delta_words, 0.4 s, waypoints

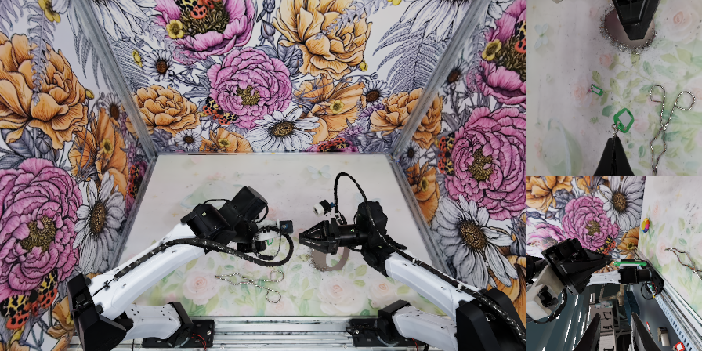R 114 663 332, -99 10 -2, 10 99 1, 27. L -1 655 341, 43 83 34, 6 35 -93, 1. Camera 886, 0 76 65, 100 0 0

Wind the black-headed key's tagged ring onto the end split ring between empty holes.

R right 5 up 4 away 8 tipaway 23 cw 3 close 5 L right 14 up 6 away 1 tipaway 1 cw 9 tipright 22 close 1
